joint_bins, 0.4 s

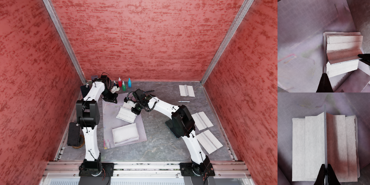R joints 43 132 109 -39 -14 -21, 383 95 53, 17 46 -87, 92 -39 -2, 3. L joints -1 126 110 -71 23 18, 437 227 93, 4 -39 -92, -36 -87 35, 0. Camera -118 62 891, 63 -1 -77, 0 -100 1

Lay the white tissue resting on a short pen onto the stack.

128 128 128 128 128 128 0 128 128 128 128 128 128 0
